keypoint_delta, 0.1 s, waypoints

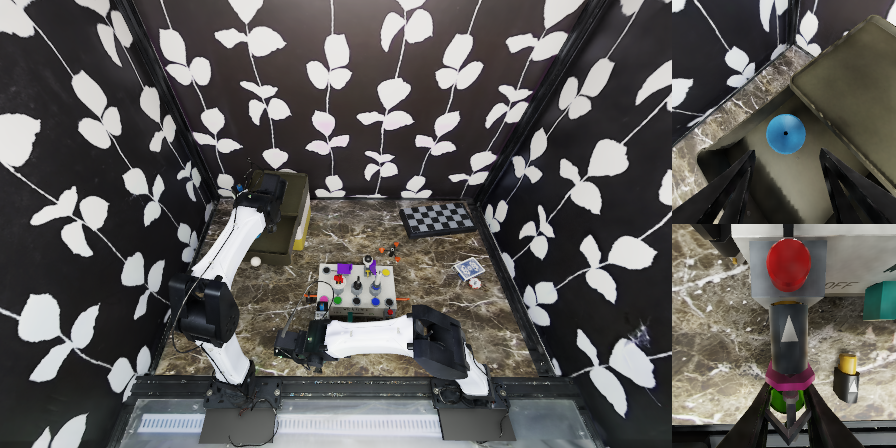R -30 845 237, 1 94 34, 100 0 -4, 33. L -241 654 533, -45 77 46, 72 1 70, 70. Camera 886, 1 77 63, 100 -1 0

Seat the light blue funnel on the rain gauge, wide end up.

R502506501509501499490501500 L500499500503500504497501497
